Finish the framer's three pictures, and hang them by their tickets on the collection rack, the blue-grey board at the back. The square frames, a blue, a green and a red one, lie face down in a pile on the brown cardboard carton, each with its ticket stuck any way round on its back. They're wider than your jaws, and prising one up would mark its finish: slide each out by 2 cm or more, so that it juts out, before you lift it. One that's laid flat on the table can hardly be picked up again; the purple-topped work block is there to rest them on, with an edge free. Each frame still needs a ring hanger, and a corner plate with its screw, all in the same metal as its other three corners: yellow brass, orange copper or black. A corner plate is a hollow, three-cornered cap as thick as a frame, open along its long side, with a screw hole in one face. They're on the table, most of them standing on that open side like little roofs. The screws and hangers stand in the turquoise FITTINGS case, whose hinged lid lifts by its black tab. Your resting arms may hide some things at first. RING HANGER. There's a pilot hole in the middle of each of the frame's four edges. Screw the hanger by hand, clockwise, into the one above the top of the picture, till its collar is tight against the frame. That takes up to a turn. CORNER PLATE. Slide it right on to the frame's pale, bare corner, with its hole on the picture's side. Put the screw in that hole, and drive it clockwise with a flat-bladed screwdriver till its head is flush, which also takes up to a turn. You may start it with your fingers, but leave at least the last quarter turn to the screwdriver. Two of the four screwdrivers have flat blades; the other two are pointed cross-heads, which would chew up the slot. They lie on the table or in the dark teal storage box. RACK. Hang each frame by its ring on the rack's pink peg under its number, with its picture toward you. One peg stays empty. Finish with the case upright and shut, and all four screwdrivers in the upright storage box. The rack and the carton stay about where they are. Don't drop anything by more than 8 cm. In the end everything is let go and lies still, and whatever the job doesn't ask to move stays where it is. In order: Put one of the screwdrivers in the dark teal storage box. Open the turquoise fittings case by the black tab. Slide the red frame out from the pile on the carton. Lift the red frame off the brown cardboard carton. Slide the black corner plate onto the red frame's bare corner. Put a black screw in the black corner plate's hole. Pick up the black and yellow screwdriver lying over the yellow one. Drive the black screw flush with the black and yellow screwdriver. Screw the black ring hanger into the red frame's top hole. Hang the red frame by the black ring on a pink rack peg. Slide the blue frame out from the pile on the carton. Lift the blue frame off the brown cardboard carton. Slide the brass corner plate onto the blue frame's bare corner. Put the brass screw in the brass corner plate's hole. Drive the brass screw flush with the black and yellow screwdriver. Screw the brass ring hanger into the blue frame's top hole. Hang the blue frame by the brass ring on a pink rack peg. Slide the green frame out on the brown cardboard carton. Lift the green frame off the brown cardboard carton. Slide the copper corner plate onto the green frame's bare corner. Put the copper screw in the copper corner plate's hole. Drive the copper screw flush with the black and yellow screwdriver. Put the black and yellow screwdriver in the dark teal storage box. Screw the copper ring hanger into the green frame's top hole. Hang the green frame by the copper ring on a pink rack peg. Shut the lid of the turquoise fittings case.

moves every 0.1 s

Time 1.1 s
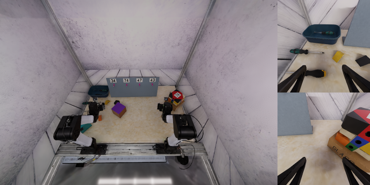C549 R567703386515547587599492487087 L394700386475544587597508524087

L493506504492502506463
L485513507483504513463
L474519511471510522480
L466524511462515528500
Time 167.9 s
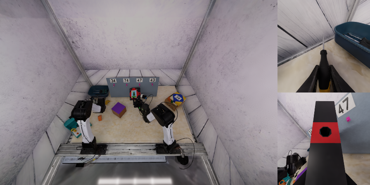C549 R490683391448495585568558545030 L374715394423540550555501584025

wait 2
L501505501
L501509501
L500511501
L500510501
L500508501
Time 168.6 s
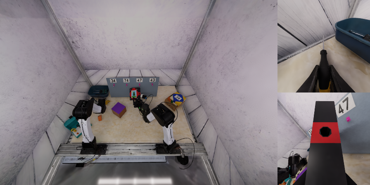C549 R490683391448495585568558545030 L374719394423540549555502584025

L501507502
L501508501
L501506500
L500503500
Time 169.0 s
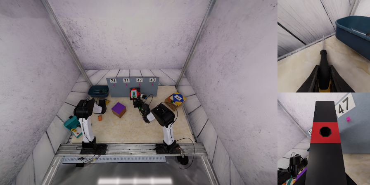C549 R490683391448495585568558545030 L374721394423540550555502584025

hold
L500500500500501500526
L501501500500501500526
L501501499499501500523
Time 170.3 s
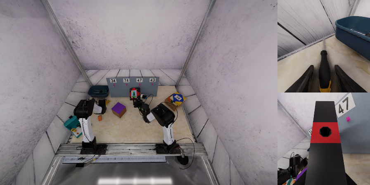C549 R490683391448495585568558545030 L374721394423540550555502584050

hold
hold
hold
L500491500
L500482500
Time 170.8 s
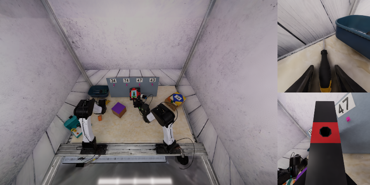C549 R490683391448495585568558545030 L374721394423541549555503583050

L500473499499500499500
L500464500
L504469495500500493500
L508479490499501487500
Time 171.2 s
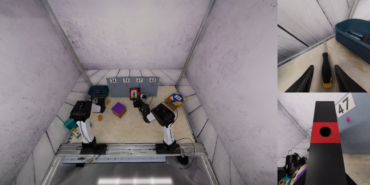C549 R490683391448495585568558545030 L375714392425544549556504583050

L511486477497499478500
L512489465496497471500
L511487453495492466500
L510487445494488464500
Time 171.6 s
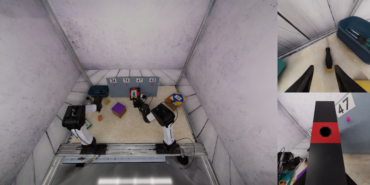C549 R490683391448495585568558545030 L377708384437562546553492584050

L509487435492482462500
L509486430491478461500
L504480427494472461478
L501476425496467462478
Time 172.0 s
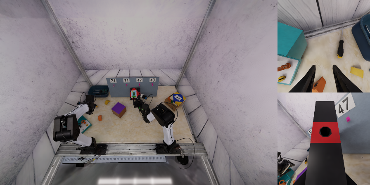C549 R490683391448495585568558545030 L376702365455584531529481594035

L497479428499462464488
L495482433500459467500
L492490441502457470500
L490495448503455473500
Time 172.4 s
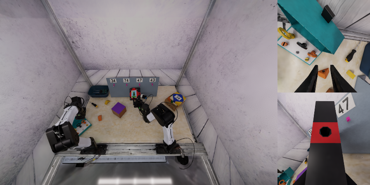C549 R490683391448495585568558545030 L370697345472595516481478596029

L488502456504454476500
L487505463504453478500
L490508472503458481500
L493511479501463483500
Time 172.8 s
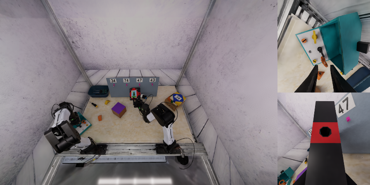C549 R490683391448495585568558545030 L364700333486599509437484576029

L498510487500472486500
L499506491499479490500
L500500496500487494500
L501497498500492496500
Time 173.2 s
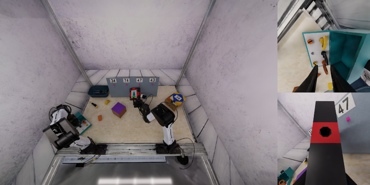C549 R490683391448495585568558545030 L363704331493600506423491563029

L501496499500495497500
L502496498500496498500
L502496498500496498500
L502496498499497498500
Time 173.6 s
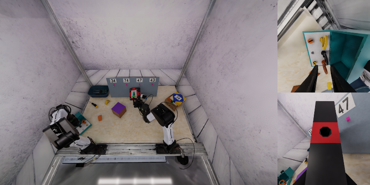C549 R490683391448495585568558545030 L364703331494600506421492561029

L501496498
L501497499
L501500498
L501501498
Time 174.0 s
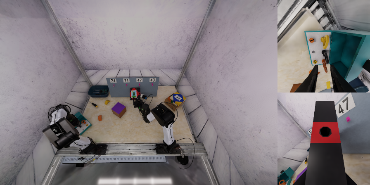C549 R490683391448495585568558545030 L364702331495600506420493560029

hold
hold
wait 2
L498506503499498498500
L495511505498497495500
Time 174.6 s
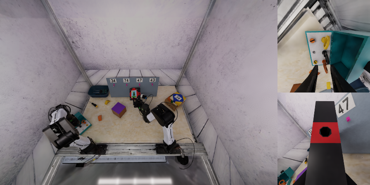C549 R490683391448495585568558545030 L364703330497600504420495560029

L493516506499496495500
L493517506500497497500
L495511506
L496511506
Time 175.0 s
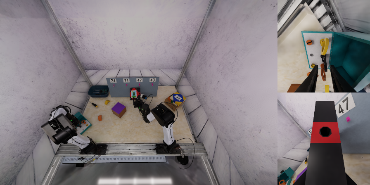C549 R490683391448495585568558545030 L362708332501600503418499557029

L497512504
L498515503502499501500
L500512502
L501511500
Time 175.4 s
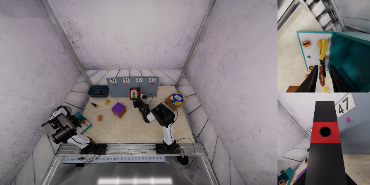C549 R490683391448495585568558545030 L362711332501600504418498557029

L501510500500500500500
L503512498
L503513498
L503512497499500499500
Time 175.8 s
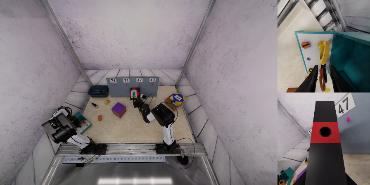C549 R490683391448495585568558545030 L362713332501600503418499557029

L502509499
L501506500
L501504500
L501503499
L501503499
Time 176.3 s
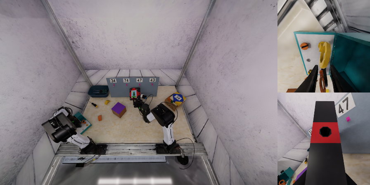C549 R490683391448495585568558545030 L362714332502600503418500557029

L502503499
L501502499
hold
hold
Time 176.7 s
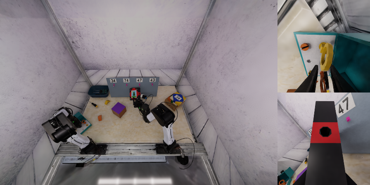C549 R490683391448495585568558545030 L362715332502600503418500557029

hold
L501498499502493502500
L502495498504487503500
L503492497507482505500
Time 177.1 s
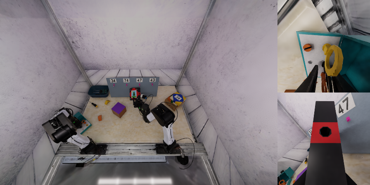C549 R490683391448495585568558545030 L364716331501600503414499552029

L501486499509480507500
L500486500509483507500
L499488500507486505500
L499492501505491503500
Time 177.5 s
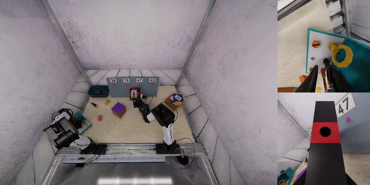C549 R490683391448495585568558545030 L365713330495599509408492537029

L498494501503495502500
L497498502502498502500
L497501503502499502500
L497501503502499502500
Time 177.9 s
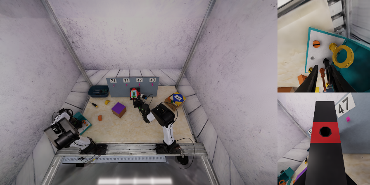C549 R490683391448495585568558545030 L365713330494599510407491535029

L498503502
L498505502
L498504501
L498502502
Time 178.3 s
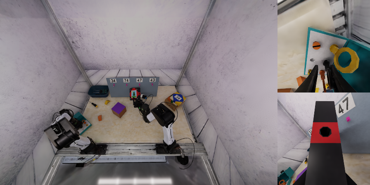C549 R490683391448495585568558545030 L365714330493599511407490534029

L498500502
L498500502
hold
hold
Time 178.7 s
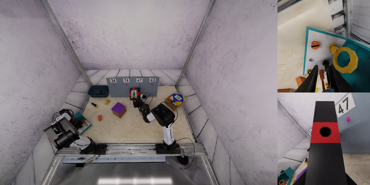C549 R490683391448495585568558545030 L364715330493599512407489534029

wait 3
L497499500
L495500501500499500500
L495499501
L495498502
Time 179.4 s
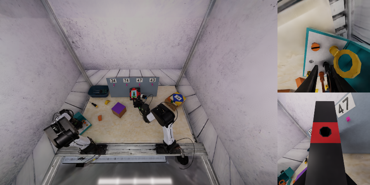C549 R490683391448495585568558545030 L364716330494599511406491533029

L495496502
L495496503
L495496503
L495496503
L496496502
L498498501
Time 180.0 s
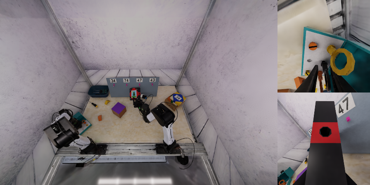C549 R490683391448495585568558545030 L363715331493599511406489533029

hold
hold
hold
L500499500500500500472
L500499500500500500472
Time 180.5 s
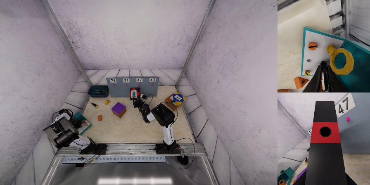C549 R490683391448495585568558545030 L363715331493599512406489533011

L500499500500500500489
L500500500500500500490
L500500500500500500490
L500500500500500500490
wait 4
L501492499
L502484498499500499490
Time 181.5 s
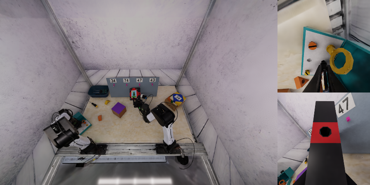C549 R490683391448495585568558545030 L363714331493599511406490533011

L503477497498500498490
L505472495498500498490
L508467493498500498490
L510462491497500497490
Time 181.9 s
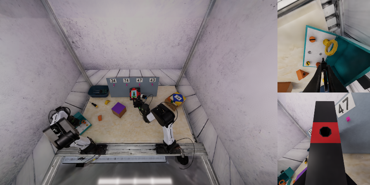C549 R490683391448495585568558545030 L362705331493599511406490533011

L506464494499500499490
L503469498500500500490
L505482496
L506492495
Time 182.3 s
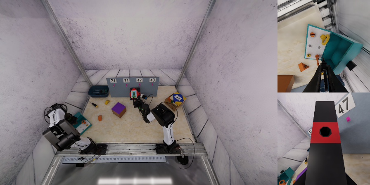C549 R490683391448495585568558545030 L361697332492599512406489532011

L506497495
L505497496
L504497497
L503497498
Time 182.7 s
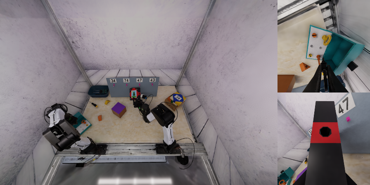C549 R490683391448495585568558545030 L362696331493599511406490532011

L503497498
L502498499
hold
hold
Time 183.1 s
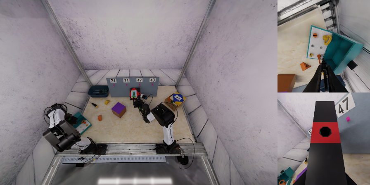C549 R490683391448495585568558545030 L363696331493599511406490532011

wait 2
R490499493506494492490 L508497508504505499490
R481498486511488485490 L516494517507509497490
R470496476520481477490 L536484532516518494490
R463495468527475472490 L553477544522526491490
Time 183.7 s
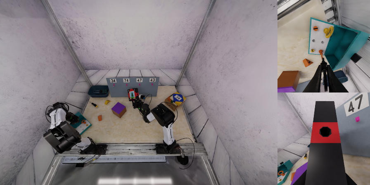C549 R486683388439495579570544557030 L368693336497598520409489541011

R462494462532473471490 L570467547528533488490
R462493458535472472490 L580463545530536486490
R465493456536472475490 L584460535529538484490
R467493454536473478490 L587458527528538484490
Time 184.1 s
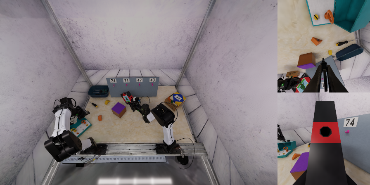C549 R477682378419494558558506581030 L391681348519588544428482567011

R471493454537474481490 L587456515527538483490
R474492453538474484490 L587453506528539483490
R478492453538475487490 L584452495527538482490
R481493454537475489490 L582452486526539482490
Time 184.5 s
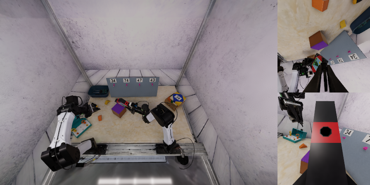C549 R470681366406493534535469588030 L417668349549571551454471584011

R485494458533478492490 L572457480523535483490
R488494463529481494490 L563461477520532485490
R491494472521486497490 L545471480515524488490
R493495478515489498490 L533479484512519491490
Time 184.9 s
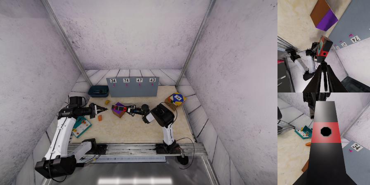C549 R467681357401493515517445582030 L435657341571555544476460588011

R494495486509493499490 L519488492508512494490
R495496491505496500490 L511493497505507496490
R496496494503497500490 L507497501503505497490
R496496495 L505498502503504497490
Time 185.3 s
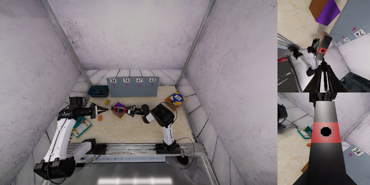C549 R467681355401492511514440579030 L437655339575552542480457588011

R496497496 L505498502503503497490
R496497497 L504498502503503497490
R497497497 L503498503503502498490
R498497499 L502497503503502499490
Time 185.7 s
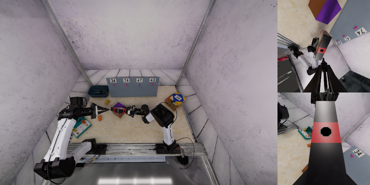C549 R466680354401492510512439579030 L438655340577549541481457588011

R499497500 L501498502
R499498501
hold
R499502501
